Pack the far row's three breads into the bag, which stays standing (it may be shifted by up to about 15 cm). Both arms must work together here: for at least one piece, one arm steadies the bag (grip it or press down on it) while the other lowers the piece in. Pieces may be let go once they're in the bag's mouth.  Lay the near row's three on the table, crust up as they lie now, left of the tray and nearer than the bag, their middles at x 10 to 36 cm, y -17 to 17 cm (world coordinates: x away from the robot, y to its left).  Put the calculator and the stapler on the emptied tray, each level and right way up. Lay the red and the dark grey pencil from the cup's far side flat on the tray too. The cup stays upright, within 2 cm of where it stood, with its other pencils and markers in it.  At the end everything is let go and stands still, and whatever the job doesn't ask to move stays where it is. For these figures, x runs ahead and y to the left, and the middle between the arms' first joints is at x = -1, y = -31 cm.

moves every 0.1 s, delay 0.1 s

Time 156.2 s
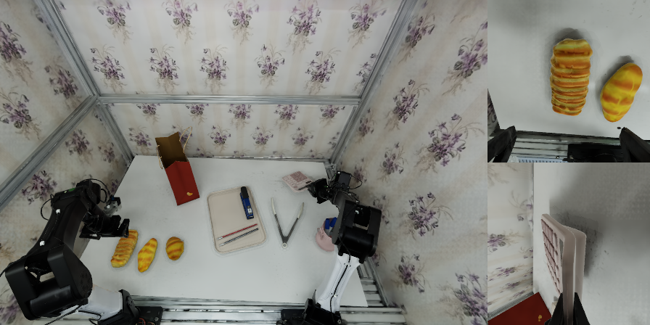C547 R580702401461560570526580446008 L384690329500600496600500502094

R457447485501502498493
R463462486499504499493
R480474489499505499493
R480472490500506499493
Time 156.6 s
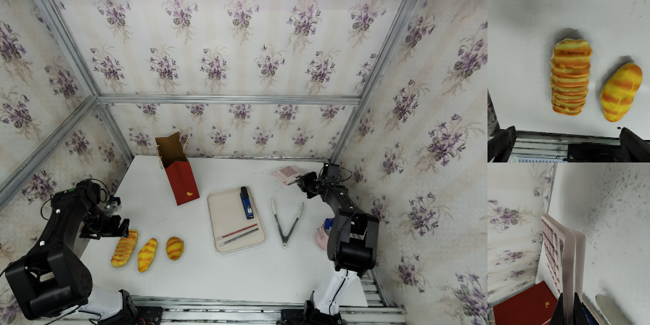C547 R563690397460562567529578445008 L384690329500600496600500502094

R477467491501506498493
R469461490502506498493
R463458489503505498493
R465459488504505499493
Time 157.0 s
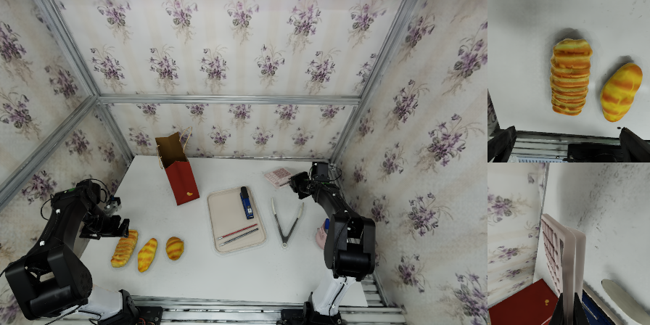C547 R554687395463566566529576441008 L384690329500600496600500502094

R471464489503506499493
R472467488503507499493
R470468488503507499493
R474468489504507499493
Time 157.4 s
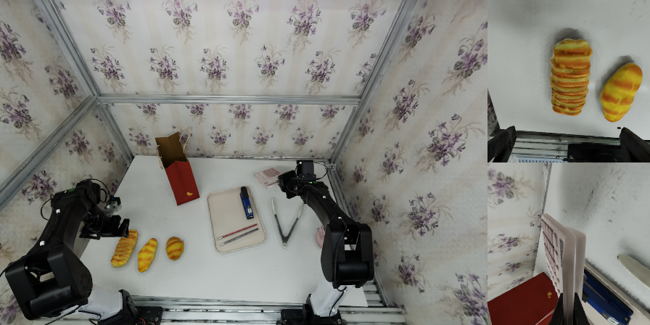C547 R539682390465568565530573439008 L384690329500600496600500502094

R473467488505507500493
R473468488505508500493
R477469490506508500493
R475471488506508501493
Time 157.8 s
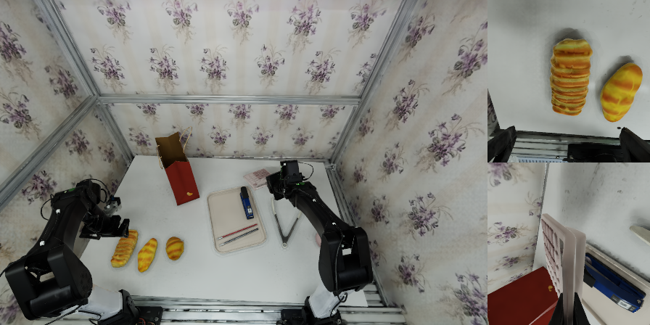C547 R529680387467569564531572438008 L384690329500600496600500502094

R475472488507509501493
R480473490507509501493
R477474489508509502493
R477475489509510502493
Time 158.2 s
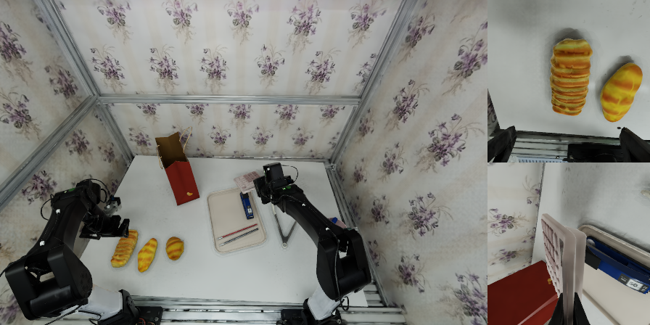C547 R516679381469570565530572437008 L384690329500600496600500502094

R482475492509509503493
R479475492511509504493
R478476493512510505493
R483476495512510504493
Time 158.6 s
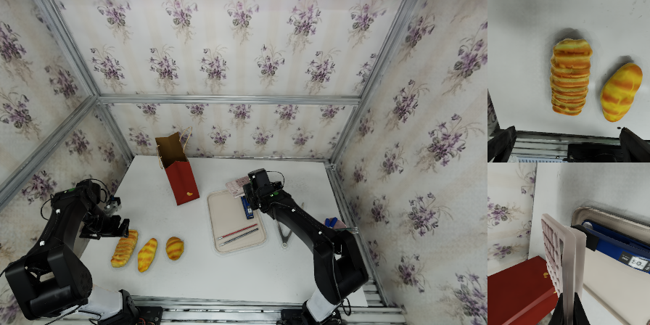C547 R508681376472570565530571436008 L384690329500600496600500502094

R479480492512510505493
R481484493513511506493
R483488494512511506493
R484495493512511507493
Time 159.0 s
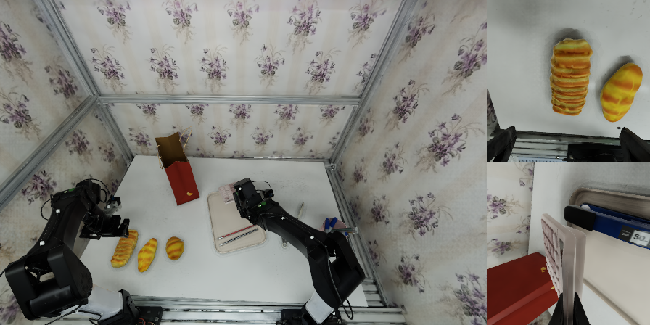C547 R498685369474568569529573438008 L384690329500600496600500502094

R486500495512512507493
R487507495512512507493
R491502500510511506493
R494499504510510507493
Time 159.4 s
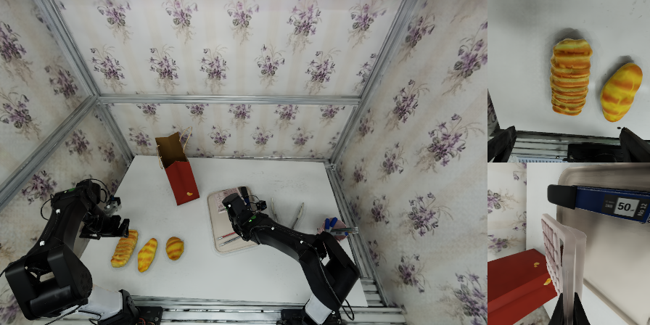C547 R493692364476566572526575439008 L384690329500600496600500502094

R496495507510510507493
R496497506510509507493
R495498504509507506493
R497496505508507505493
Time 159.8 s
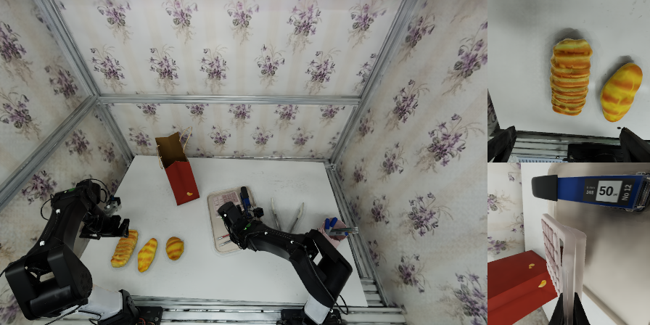C547 R491698362478563574522578441008 L384690329500600496600500502094

R499492508508506505493
R500489509508506505493
R501491509507506504493
R501492508507505504493
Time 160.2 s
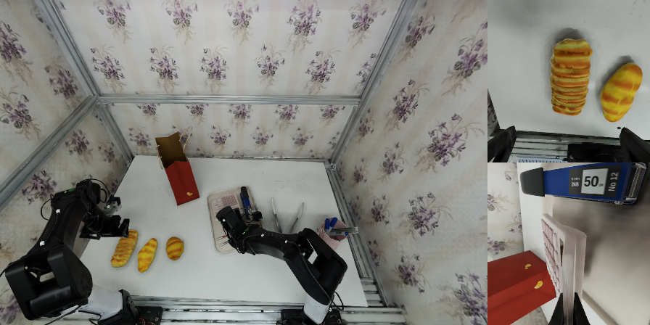C547 R490701361478562576520579442008 L384690329500600496600500502094

R501493508507505504493
R501493507506505503493
R501489508506505503493
R501486508506505503493
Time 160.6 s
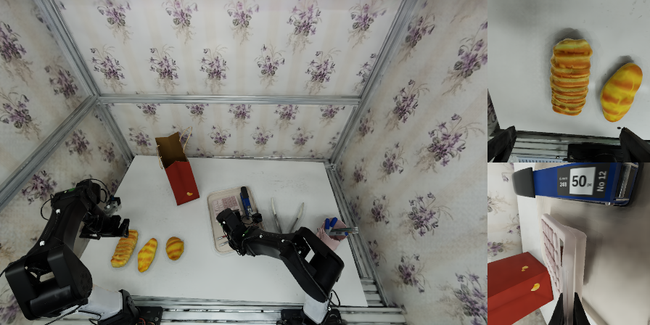C547 R490704361479562576520579442008 L384690329500600496600500502094

R501484508506505504493
R501484508506504503493
R501485508506504503493
R501485508506504503493
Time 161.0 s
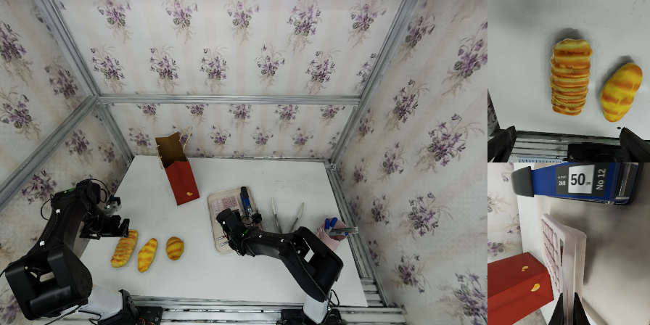C547 R490703361479561577519579442008 L384690329500600496600500502094

R501486507505504503493
R501489505504503502493
R500491503503502502493
R499493502
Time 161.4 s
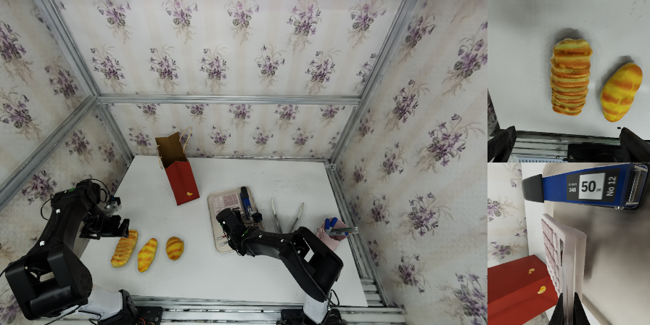C547 R491702363481558579516582444008 L384690329500600496600500502094

R499494501
R499495500
R499496500
R499496499
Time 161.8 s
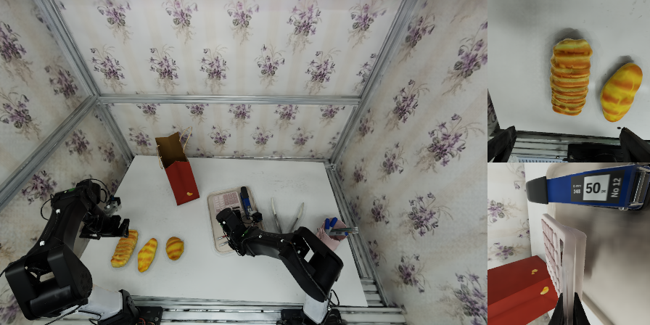C547 R491701363481557580515582445008 L384690329500600496600500502094

R499496500
R499497500
hold
hold
hold
